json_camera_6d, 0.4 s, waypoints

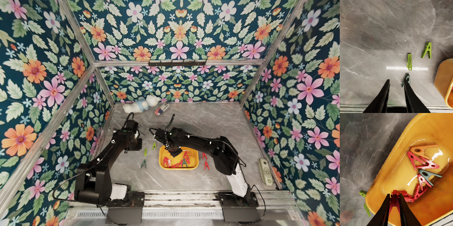R 25 239 865, 7 48 87, 56 71 -44, 19. L -211 220 860, 1 47 88, 100 -3 1, 27. Camera 904, -1 -63 -77
{"right": {"position": [0.025, 0.239, 0.865], "rotation": [0.828, -0.519, 0.213, 0.556, 0.708, -0.435], "gripper": 0.019}, "left": {"position": [-0.211, 0.220, 0.860], "rotation": [-0.035, -0.880, 0.473, 0.999, -0.035, 0.008], "gripper": 0.027}}

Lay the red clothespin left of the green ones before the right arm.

{"right": {"position": [0.028, 0.228, 0.850], "rotation": [0.831, -0.510, 0.222, 0.554, 0.724, -0.412], "gripper": 0.006}, "left": {"position": [-0.212, 0.220, 0.860], "rotation": [-0.039, -0.884, 0.466, 0.999, -0.032, 0.024], "gripper": 0.027}}
